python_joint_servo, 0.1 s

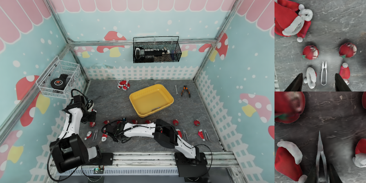R joints 76 134 104 -55 13 75, 151 139 16, 24 1 -97, 0 -100 -1, 18. L joints 18 74 54 -58 3 19, 237 375 122, 20 1 -98, 0 -100 -1, 50. Camera -121 42 884, 63 0 -78, -1 -100 0
right.servo_j([1.332, 2.341, 1.823, -0.967, 0.220, 1.306])
right.gripper.move(0.018)
left.servo_j([0.322, 1.289, 0.944, -1.017, 0.050, 0.337])
left.gripper.move(0.050)

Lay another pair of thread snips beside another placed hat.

right.servo_j([1.338, 2.347, 1.822, -0.965, 0.255, 1.310])
right.gripper.move(0.014)
